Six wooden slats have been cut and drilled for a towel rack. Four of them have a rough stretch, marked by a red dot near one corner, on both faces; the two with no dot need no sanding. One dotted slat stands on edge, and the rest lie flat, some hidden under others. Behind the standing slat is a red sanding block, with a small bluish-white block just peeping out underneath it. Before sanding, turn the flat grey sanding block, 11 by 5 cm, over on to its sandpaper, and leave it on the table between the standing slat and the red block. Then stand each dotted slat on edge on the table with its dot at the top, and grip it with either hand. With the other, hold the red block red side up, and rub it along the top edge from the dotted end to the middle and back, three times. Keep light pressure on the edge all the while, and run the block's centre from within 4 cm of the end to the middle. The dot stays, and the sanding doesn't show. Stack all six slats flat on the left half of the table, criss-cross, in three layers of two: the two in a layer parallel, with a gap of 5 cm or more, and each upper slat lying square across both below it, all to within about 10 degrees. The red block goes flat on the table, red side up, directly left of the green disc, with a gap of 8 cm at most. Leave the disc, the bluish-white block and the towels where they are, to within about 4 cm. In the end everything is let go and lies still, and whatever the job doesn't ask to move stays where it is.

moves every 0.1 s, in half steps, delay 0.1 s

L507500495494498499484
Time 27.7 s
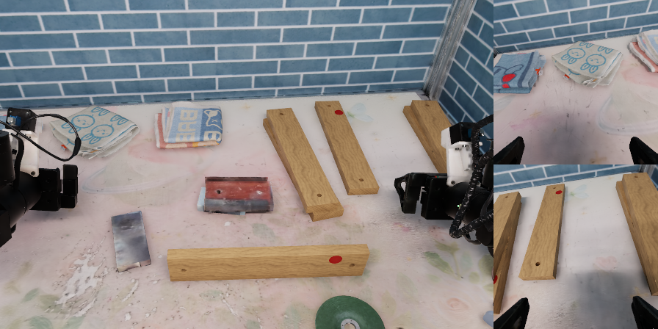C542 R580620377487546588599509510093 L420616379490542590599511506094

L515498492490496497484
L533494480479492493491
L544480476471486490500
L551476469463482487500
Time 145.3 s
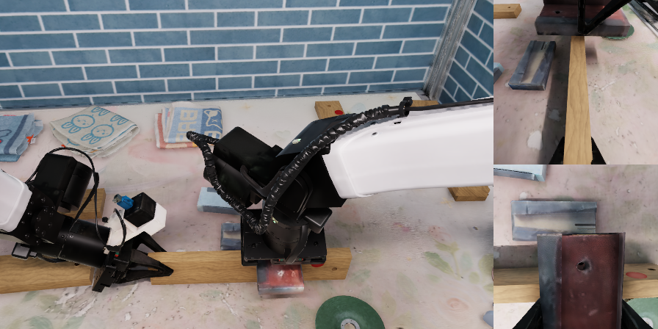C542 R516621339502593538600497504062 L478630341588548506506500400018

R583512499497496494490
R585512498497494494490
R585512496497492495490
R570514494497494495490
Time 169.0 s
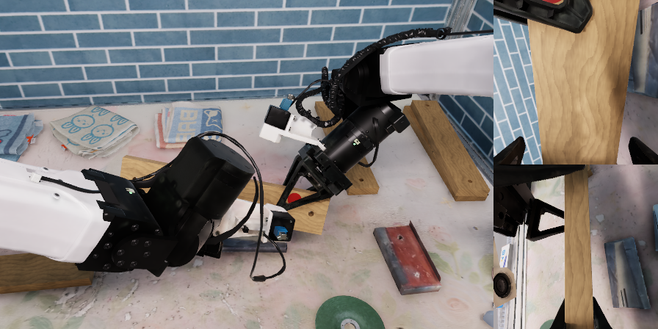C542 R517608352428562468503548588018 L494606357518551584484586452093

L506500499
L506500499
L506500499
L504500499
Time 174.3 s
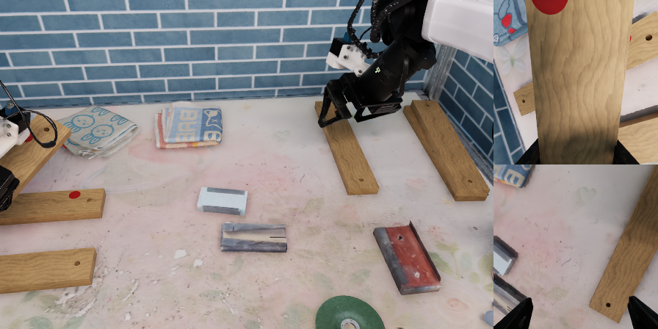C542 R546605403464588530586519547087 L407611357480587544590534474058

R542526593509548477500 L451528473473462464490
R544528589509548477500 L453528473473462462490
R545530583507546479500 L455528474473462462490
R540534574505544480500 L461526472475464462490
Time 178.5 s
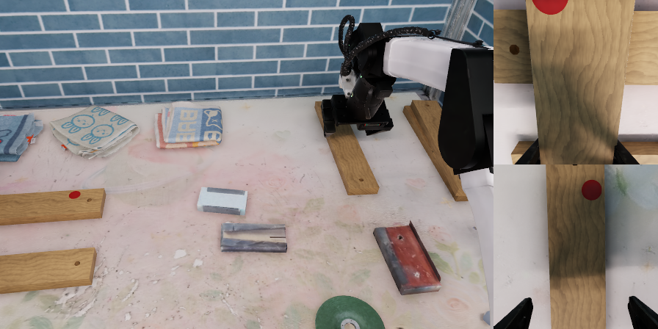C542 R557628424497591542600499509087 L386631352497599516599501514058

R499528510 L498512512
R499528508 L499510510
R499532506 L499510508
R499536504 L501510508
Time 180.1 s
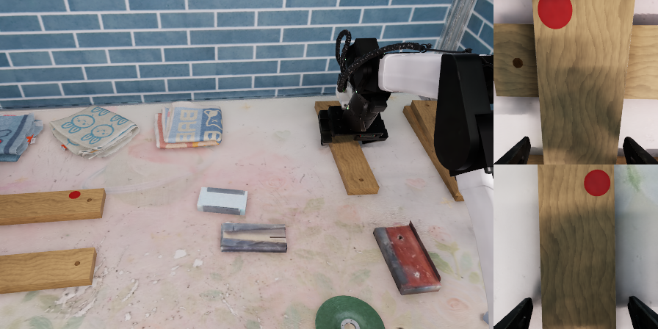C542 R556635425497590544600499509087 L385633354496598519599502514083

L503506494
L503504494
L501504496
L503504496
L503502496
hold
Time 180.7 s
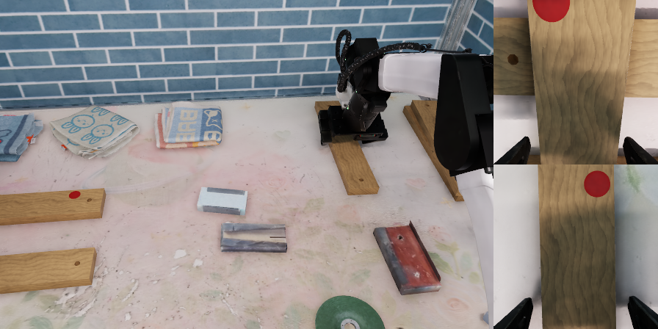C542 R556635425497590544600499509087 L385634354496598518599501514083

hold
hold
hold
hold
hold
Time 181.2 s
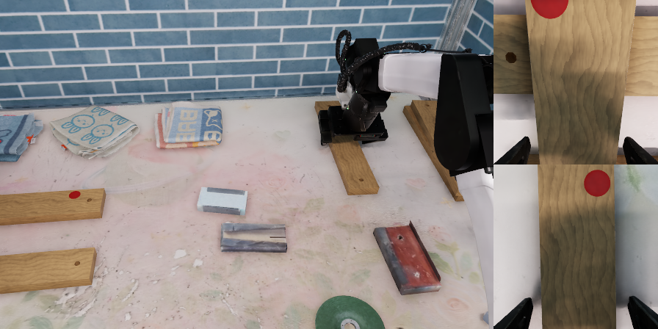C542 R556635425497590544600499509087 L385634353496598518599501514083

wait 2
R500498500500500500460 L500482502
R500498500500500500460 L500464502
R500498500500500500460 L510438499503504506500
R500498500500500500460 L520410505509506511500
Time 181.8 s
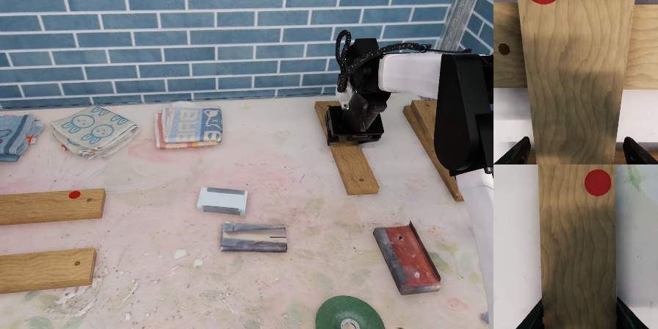C542 R556635425496590544600499509058 L387633351498599515599500514083

R500498500500500500460 L517412508512506514500
R502488500500500500460 L533422507515512520500
R502478502 L547440498517516525500
R500474502 L549456495515516524500
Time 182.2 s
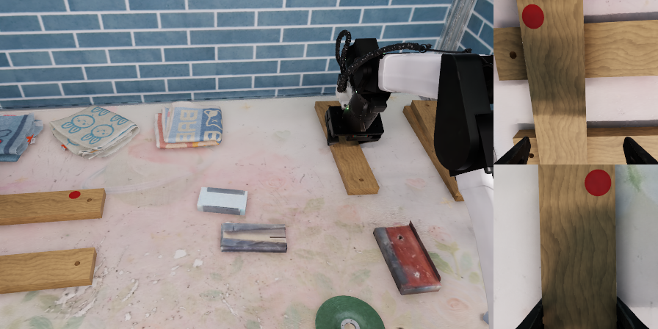C542 R556635425496590544600499509058 L392623352494598521600505507083

R500458502502500500490 L553458493516516527482
R499444504 L549458499520516531482
R499438506 L540462500520512529490
R499432504 L546456504524514530500
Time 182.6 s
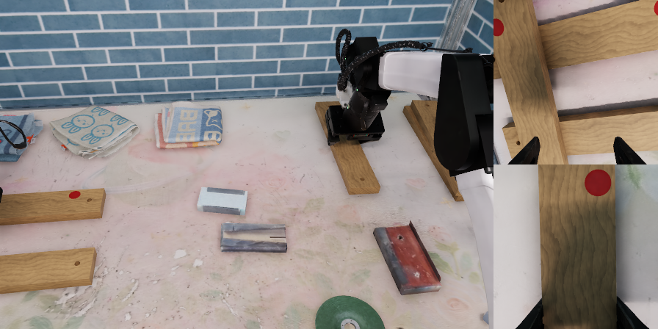C542 R556634424497591542600499509058 L404619349488596527599515492066

R497428506508500501490 L548454507526514532500
R497428510510500501490 L540458506524512530500
R492416503510504501490 L546456506526512530500
R486406496510508503490 L548454507528512530500
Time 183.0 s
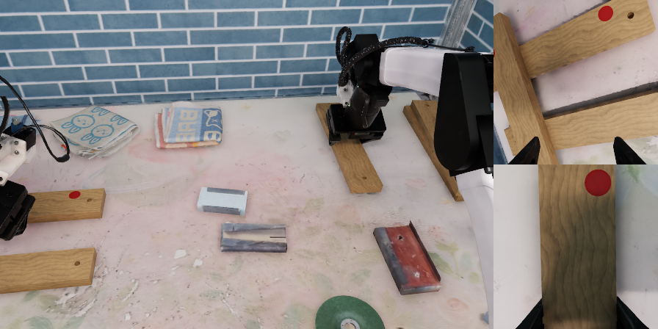C542 R557633423497592539600499509058 L416615348481591536594528479066

R484402496510508503490 L540458506526508528500
R479394489509510505490 L548460505528510528500
R478386485511512506490 L548462503530510528500
R479386491513512506490 L538468505529504526500
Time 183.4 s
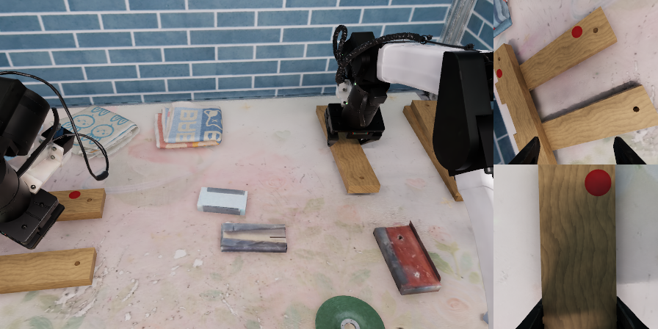C542 R555632420498593536600500506058 L427611346476585546586541470066

R477386489515514506490 L546466506531508525500
R476392486515516506490 L550464507533508527500
R479404489515516506490 L539466508531506523500
R478410483513518506490 L548468507531508523500
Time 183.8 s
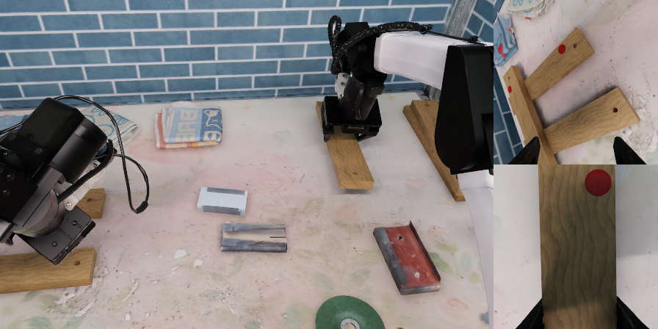C542 R551626416499594535600501500058 L438609345473578557575554462066

R477414479513518506490 L550470507531508525500
R482418481513516506490 L543472508529506522500
R478416481513518506490 L553468507531510523500
R476412481515520506490 L559460510535510521500
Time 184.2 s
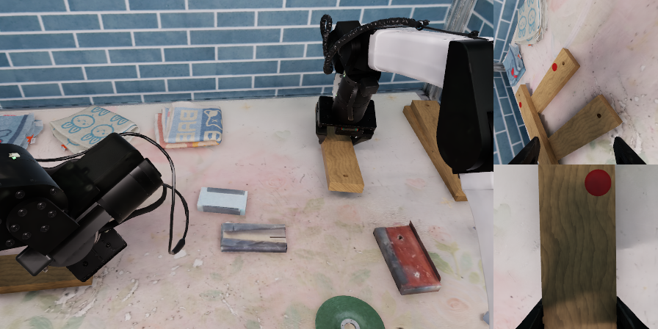C542 R548624411500595532600502493058 L448609343471570566562566457066

R482416485515518506490 L553460513534508517500
R480416481513518506490 L565454513534512517500
R479416479513520506490 L569450512536514517500
R484420484513518506490 L563452513534510515500
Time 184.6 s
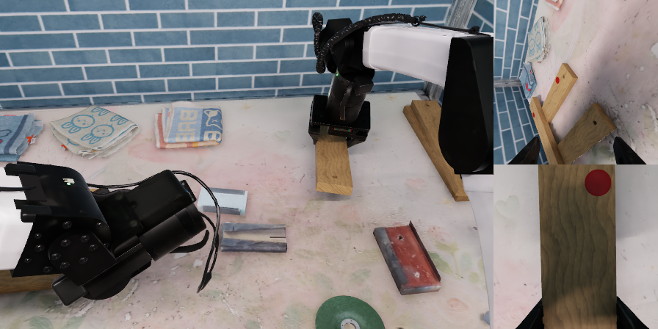C542 R544622407501595531599503485058 L458608341471560574548576457066

R481420477513518506490 L568454507534514517500
R479420475513520506490 L572454508534516517500
R485424480513518506490 L561454509532514515500
R483422477511518506490 L572454506532518517500
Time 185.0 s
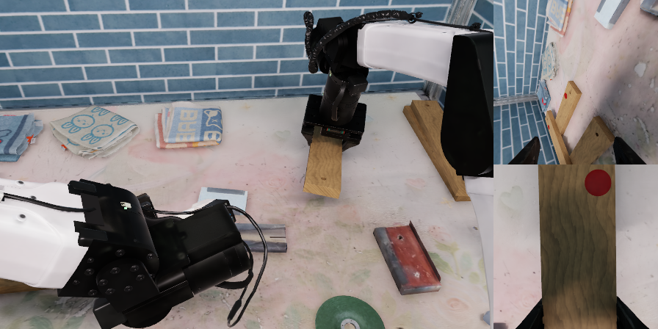C542 R541620402502595530597505478058 L469606340474550583534585459066

R481424475511520506490 L578452507534520519500
R487426478511518506490 L572456508530516516500
R484426473511518506490 L576456505530520516500
R482424471511520506490 L580454503532522519500
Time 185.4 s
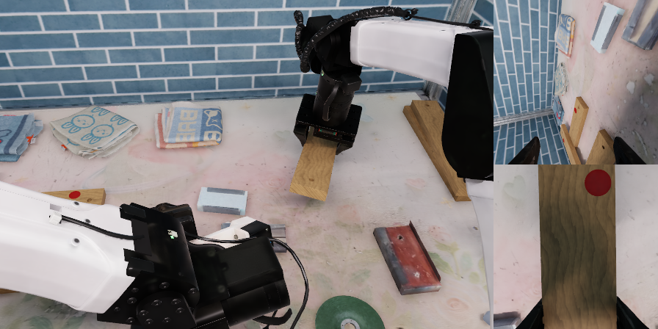C542 R537617397503596528595506470058 L481604339481540590517591463066

R485428476511518506490 L572454502530518516500
R484428473511518506490 L583454499530522518500
R484428469509520505490 L587452500532522519500
R489432474510518503490 L576454503528518514500
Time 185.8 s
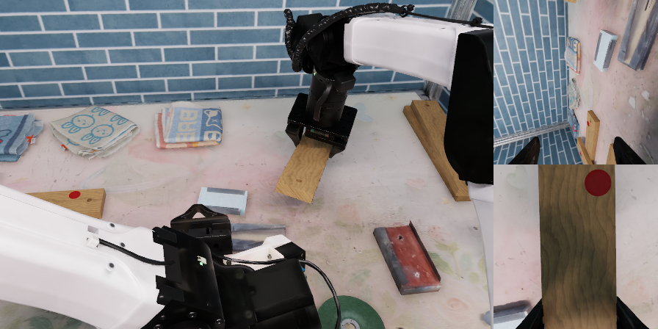C542 R534615393504596527593507464058 L490603338488531594503595469066

R486432470509518505490 L583454499530520516500
R486432470509518505490 L583454499530520516500
R490432472509518505490 L577456499528518514500
R489432474510518503490 L563464509525514512500
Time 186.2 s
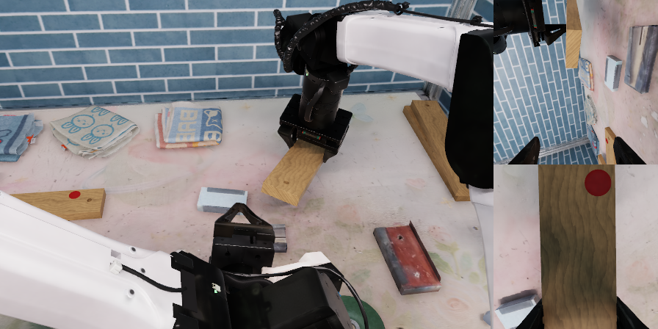C542 R530613388504597525590507457058 L503600337499522598488597478066

R491434477510516503490 L550466521521508507500
R495436479512514504490 L541468526518506502500
R496434483512512504490 L533468525516504500500
R499436490514510504490 L521472523513500496500
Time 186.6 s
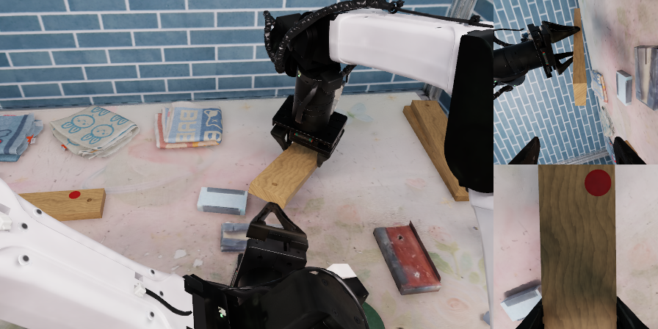C542 R527612385505597523587507451058 L511599338506515599477597487066

R503438492512508502490 L513478522509500493500
R503442494512506502490 L509482521507498491500
R503442494512506502490 L505486525505498491500
R503442496514506502490 L505488525503498490500
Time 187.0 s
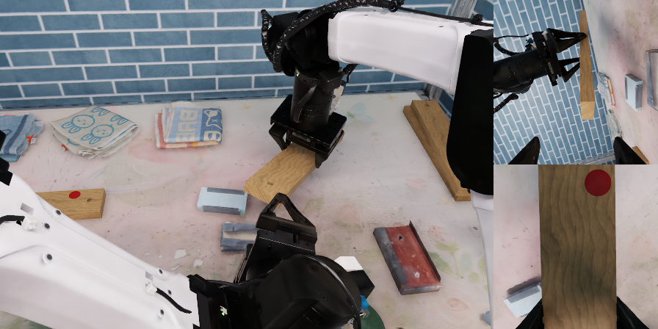C542 R527611383505597522585508448058 L513598340507512599476596490066

R503440496514506502490 L505488525503498490500
R503440496514504502490 L503488521503498490500
R505442497512502502490 L504488515503498490500
R506442499512502502490 L503488510503498490500
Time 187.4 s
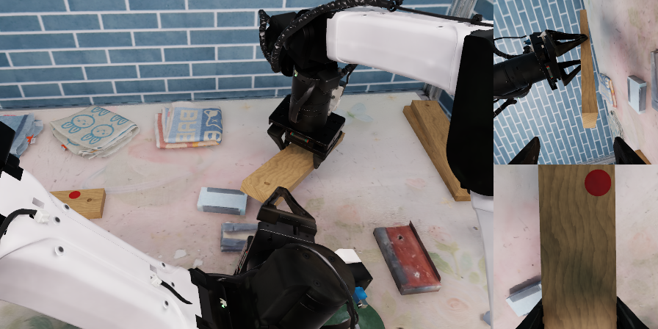C542 R526611383505597523584508447058 L513598343508512599475596490066

R506444499512502502490 L503488506503496490500
R506444501514502502490 L501488506504496488500
R506442501514502502490 L501488506504496488500
R504448501512500502490 L501488506503496490500
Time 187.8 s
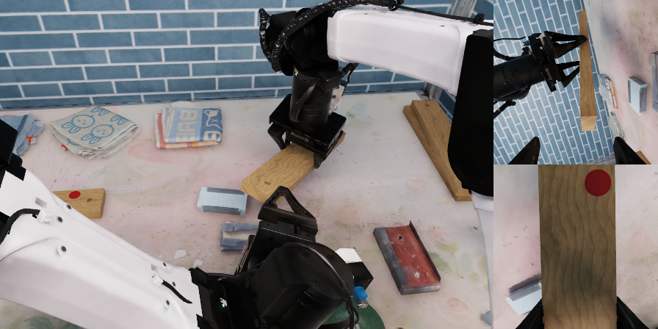C542 R526609382505597523584508446058 L514598343508512599475596491066

R504462503510500501490 L499490506503496492500
R499484504 L499492504503496496500
R497498506 L500494502
R497504506 L500494502
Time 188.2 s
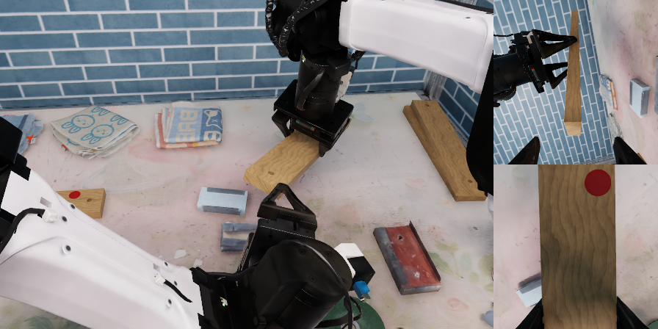C542 R527603382505596528584511447058 L514597344507510599479597491066

R497502506 L500494500
R497502506 L500496500
R497502506
R497504504
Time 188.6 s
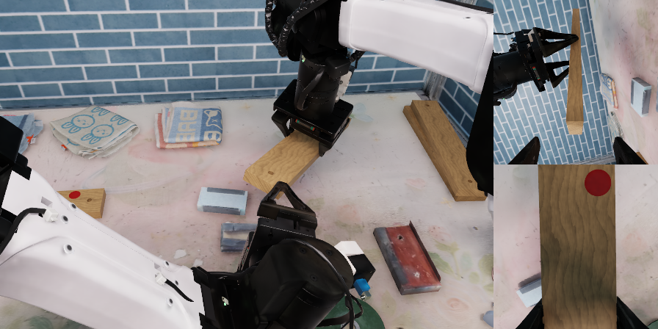C542 R527603382505596528584512447058 L514596344507510599479597492066

R497506504
R498506502
R498506502
R498506502
R498506502 L503500510
R500506502 L503500519
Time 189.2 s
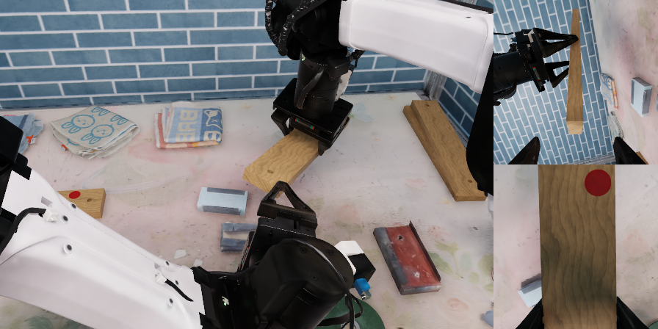C542 R527603382504596529584512447058 L514596344506510599479597492066

R500506500 L505502537
R500506500 L510504546502502498500
R500506498 L511506536
R500506498 L514504530
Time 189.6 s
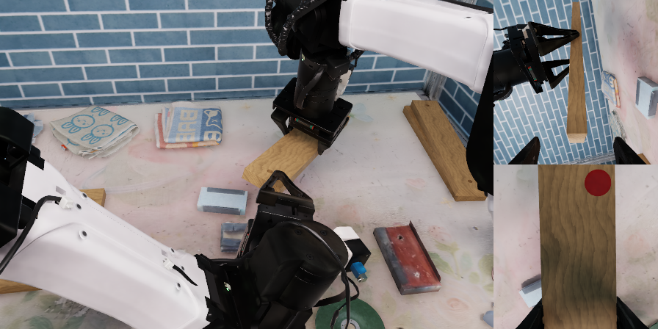C542 R527603383504596529584513447058 L513596350503509600479597492066

R500506498 L515500524500508498500
R500506498 L515498524500506498500
R500506498 L513500524500506498500
R500506498 L514504518498506498500
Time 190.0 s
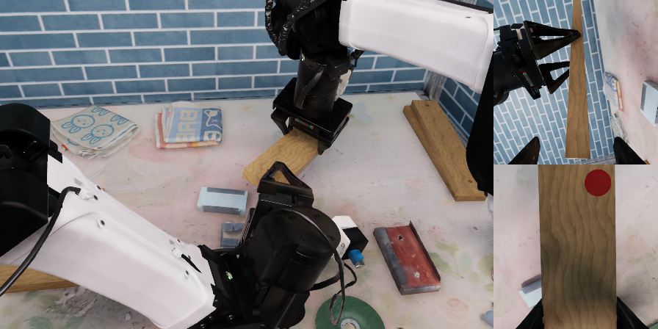C542 R527603383504596529584513447058 L513596354503508600479597492066

R500506498 L512506516498506498500
R500504498 L512506516498506498500
L510506518500506500500
L508508515
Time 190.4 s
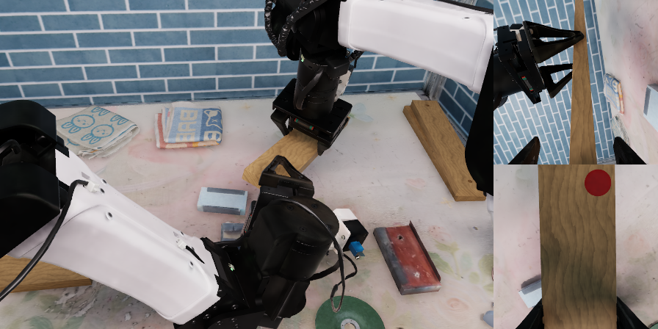C542 R527603383504596529584512447058 L514596357504509600479598492066

L509506509
L512502504498506498500
L512500500498506498500
L510502499498506498500
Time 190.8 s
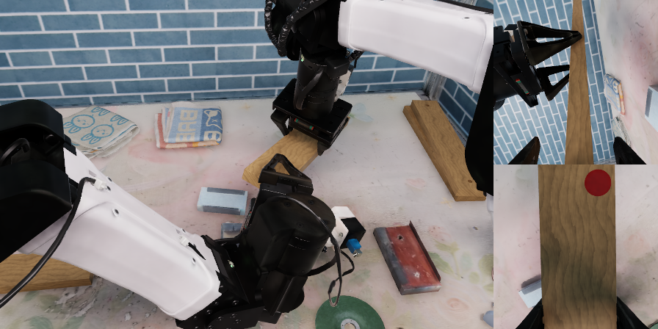C542 R527603383504596529584512447058 L514597358504508600479597493066

L506504499
L502504498
hold
hold
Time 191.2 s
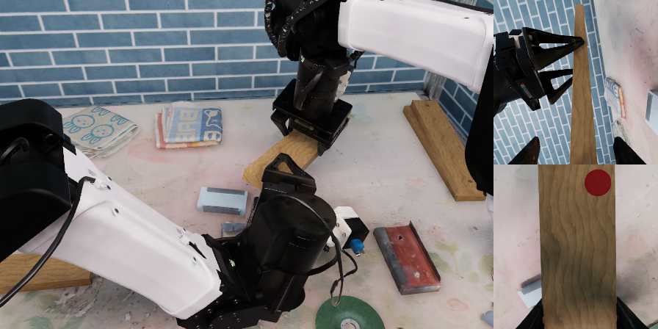C542 R527604383504596529584512447058 L515597358506509599479598493066

hold
L498504500
L496502499
L496502499
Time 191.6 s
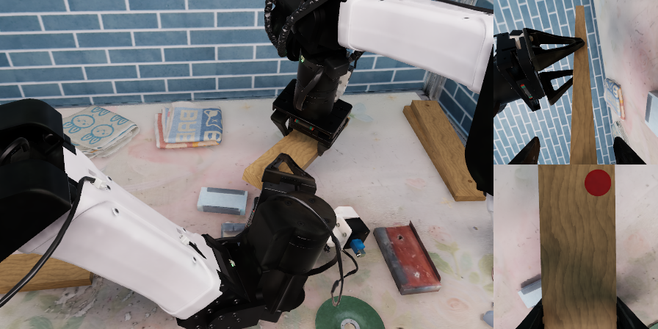C542 R527604383504596529584512447058 L516597358507509599480598493066

hold
hold
hold
L498502500500500500460
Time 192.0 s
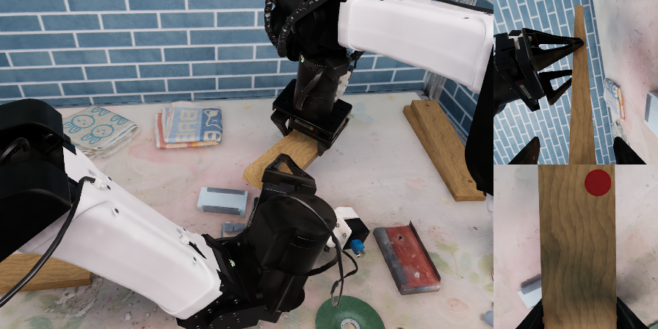C542 R527604383504596529584512447058 L515597358507509599479598492066

L498502500500500500460
L498500500500500500460
L500498500502500500473
L500496500502500498483
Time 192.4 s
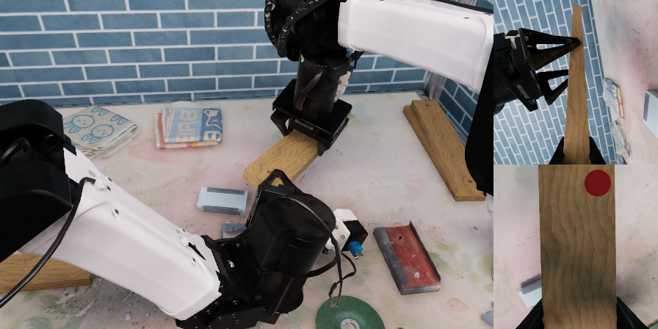C542 R527604383504596528584512447058 L515598358507510599479597492018

L500496500502500500483
L502496500502500500483
R502500500498500500530 L502496500
R502500500498500500530 L502496500
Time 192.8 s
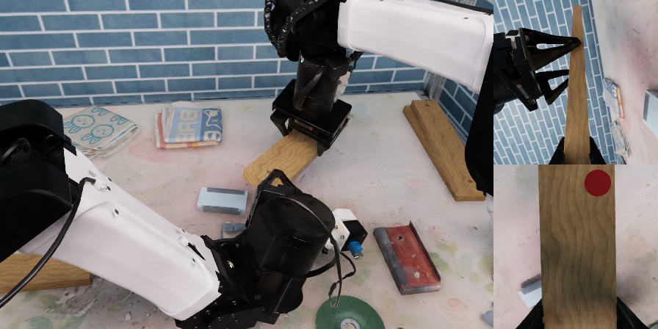C542 R527604383504596529584512447060 L515598358507510599478597492018

R502500500498500500526 L502496500
L502486502503498492490
L504478503504498486490
L504476503504498486490
